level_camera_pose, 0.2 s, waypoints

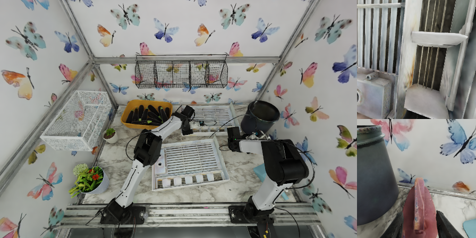R 471 709 400, 95 23 23, 24 0 -97, 47. L 75 774 535, 31 90 31, 15 27 -95, 0. Camera 802, 0 77 63, 100 0 0
R618677350595523523524500403047 L519694384531590531515527405000

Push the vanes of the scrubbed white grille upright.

L519690383535589530512527405000
